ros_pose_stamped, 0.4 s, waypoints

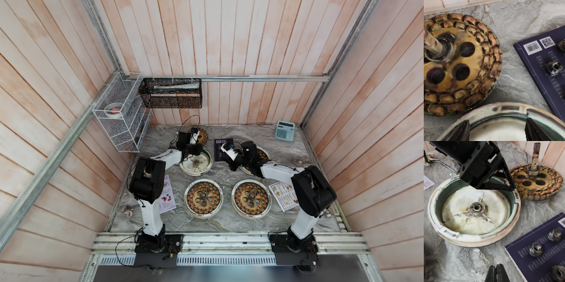R 382 -4 128, 45 75 -49, 86 -51 2, 0. L 498 146 87, 66 -35 -66, -38 -92 10, 48. Camera -138 49 907, 64 1 -77, 0 -100 -2
right_pose: {position: {x: 0.3821, y: -0.0044, z: 0.1278}, orientation: {x: -0.748, y: -0.430, z: -0.443, w: 0.244}}
right_gripper: {position: 0.0000}
left_pose: {position: {x: 0.4984, y: 0.1457, z: 0.0870}, orientation: {x: 0.898, y: -0.157, z: 0.392, w: 0.125}}
left_gripper: {position: 0.0485}

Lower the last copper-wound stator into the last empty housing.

right_pose: {position: {x: 0.3808, y: 0.0349, z: 0.1056}, orientation: {x: -0.757, y: -0.439, z: -0.418, w: 0.245}}
left_pose: {position: {x: 0.5454, y: 0.1710, z: 0.1372}, orientation: {x: 0.875, y: -0.105, z: 0.455, w: 0.125}}
left_gripper: {position: 0.0498}
